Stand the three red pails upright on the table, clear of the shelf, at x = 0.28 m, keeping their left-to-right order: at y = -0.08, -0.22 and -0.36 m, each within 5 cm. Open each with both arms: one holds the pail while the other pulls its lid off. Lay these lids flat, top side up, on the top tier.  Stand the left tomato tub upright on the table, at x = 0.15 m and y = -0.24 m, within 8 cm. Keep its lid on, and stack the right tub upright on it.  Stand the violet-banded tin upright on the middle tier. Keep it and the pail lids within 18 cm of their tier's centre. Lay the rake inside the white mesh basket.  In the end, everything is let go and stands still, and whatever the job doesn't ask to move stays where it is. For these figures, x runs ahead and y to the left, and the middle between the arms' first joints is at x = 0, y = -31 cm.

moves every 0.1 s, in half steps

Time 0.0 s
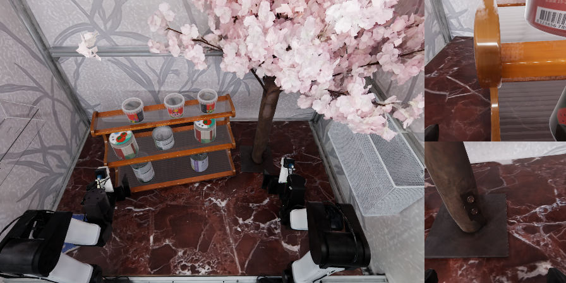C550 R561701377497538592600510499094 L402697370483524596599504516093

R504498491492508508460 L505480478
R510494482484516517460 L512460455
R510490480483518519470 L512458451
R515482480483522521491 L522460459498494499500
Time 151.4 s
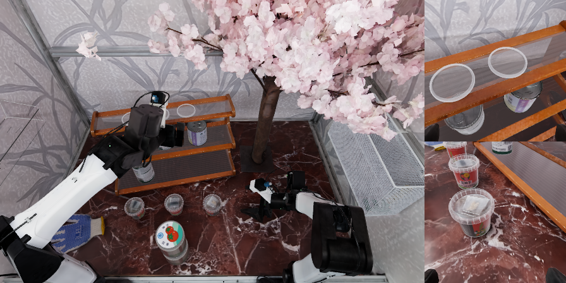C550 R526699347411538525527500596092 L463634379517547587598500480093

L482510475505484498500
L486508477505484498500
L486504481505486498500
L487504486505488498500
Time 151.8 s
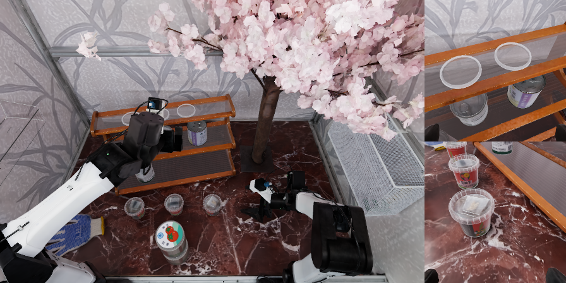C550 R526699347411538525527500596092 L462634375513545589599500486093

L487508486504488500500
L488508486503490499500
L491508485503490499500
L491508490503492499500
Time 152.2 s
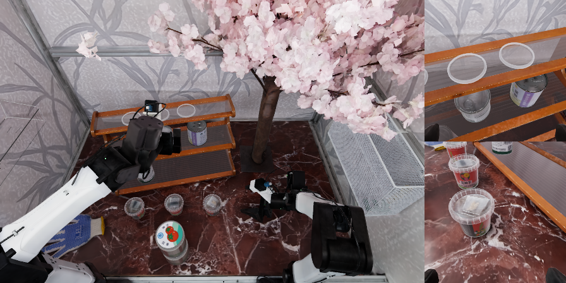C550 R526699347411538525527500596092 L461634373511543590599500489093

L494512493502494501500
L494514498
L497512501
L499512502
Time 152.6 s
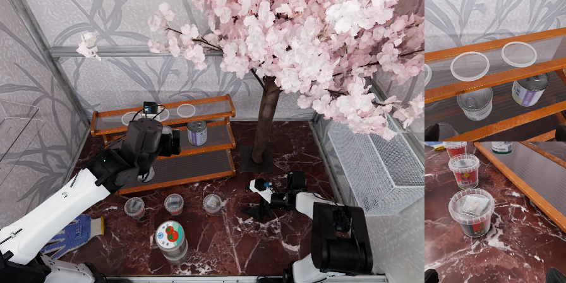C550 R526699347411538525527500596092 L460634372509543590600500490093

L499510502
L499510502
L500506500
hold
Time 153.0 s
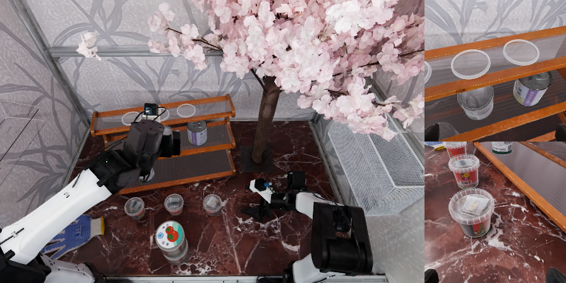C550 R526699347411538525527500596092 L460635372508543590600500491093

hold
hold
hold
hold
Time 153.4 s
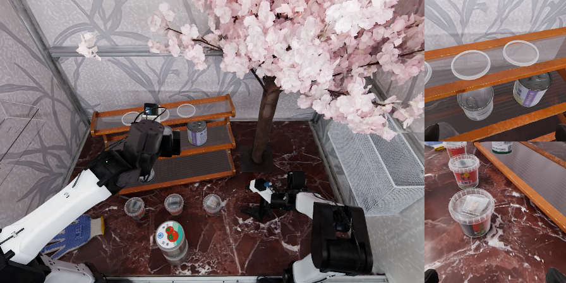C550 R526699347411538525527500596092 L460635372508542590600500491093

hold
hold
hold
hold
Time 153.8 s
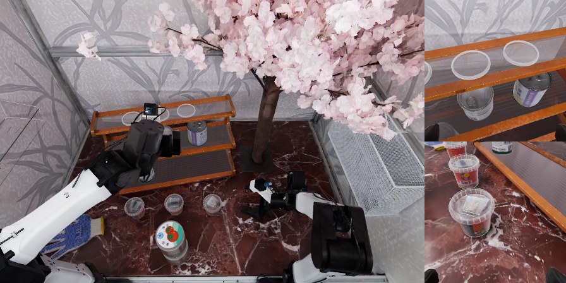C550 R526699347411538525527501596092 L460635372508542590600500491093

hold
hold
hold
hold
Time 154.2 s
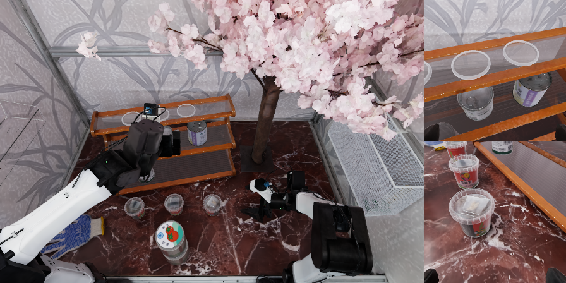C550 R526699347411538525527501596092 L460635372508542590600500491093

done
